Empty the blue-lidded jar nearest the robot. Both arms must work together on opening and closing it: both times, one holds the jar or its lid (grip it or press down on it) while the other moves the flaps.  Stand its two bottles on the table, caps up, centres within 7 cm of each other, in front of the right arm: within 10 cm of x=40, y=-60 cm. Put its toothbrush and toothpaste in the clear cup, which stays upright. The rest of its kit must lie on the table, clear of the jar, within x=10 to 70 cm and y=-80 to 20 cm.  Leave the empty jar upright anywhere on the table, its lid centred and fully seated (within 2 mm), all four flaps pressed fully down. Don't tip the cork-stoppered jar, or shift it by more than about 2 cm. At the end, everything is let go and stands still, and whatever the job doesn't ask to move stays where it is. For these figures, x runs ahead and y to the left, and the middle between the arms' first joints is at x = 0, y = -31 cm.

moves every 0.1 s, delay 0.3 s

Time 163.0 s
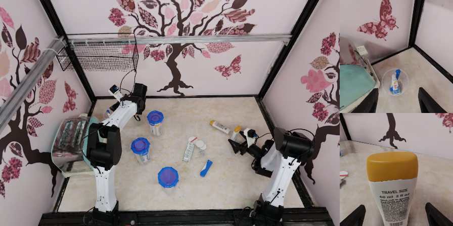C550 R587707384440512579580501560085 L425669407420541543548501588059

R507499491500503498500
R513495482499506498500
R518492476499508498500
R516509464489507501500
R511530455478506504500
R508529453473504504500
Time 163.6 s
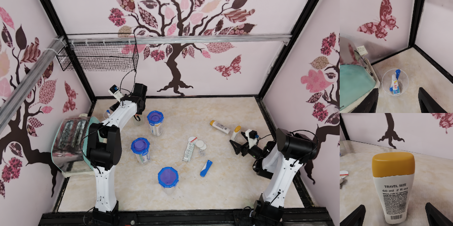C550 R589706381443513581582500558085 L425669407420541543548501588059

R507518453472502501500
R496504457473499495494
R481505455471496492494
R465518457466494491491
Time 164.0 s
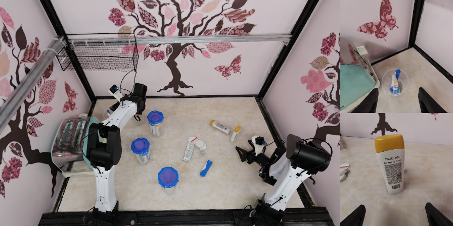C550 R596707370451524584587506549085 L425669407420541543548501588059

R459524460463494489495
R456525468463494486492
R459525473464495484494
R460525479464495482492
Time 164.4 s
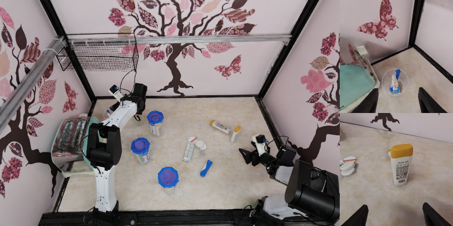C550 R592699363453541578586500551076 L425669407420541543548501588059

R464523484466496481494
R467520491467496479492
R470520495468496477495
R473519498468496475495
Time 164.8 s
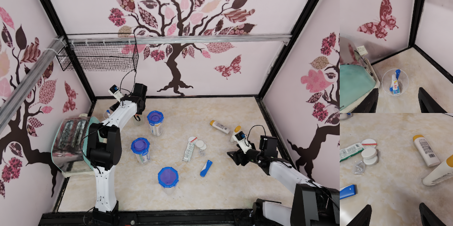C550 R575700359453566559578500563067 L425669407420541543548501588059

R475516499470495474500
R476514503472494473500
R476513506474493473500
R478512508477494475500
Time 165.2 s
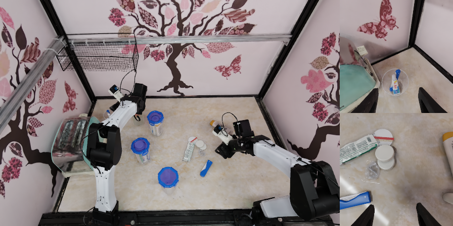C550 R560700363464586536570500571059 L425669407420541543548501588059

R481511508480495477500
R488511505483496481500
R492511503485497483500
R497512498487498487500
